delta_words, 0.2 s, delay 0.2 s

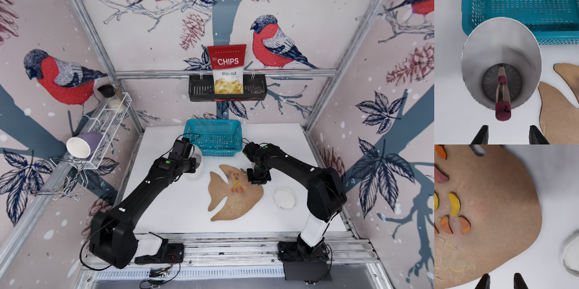R 188 791 401, 0 100 -1, 100 0 2, 19. L -137 698 456, 7 80 60, 100 -3 -8, 35. Camera 891, 0 77 63, 100 0 0

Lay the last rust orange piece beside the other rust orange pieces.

R right 0 tipaway 0 close 1 L left 8 up 25 near 27 tipnear 2 ccw 1 tipleft 2 open 1
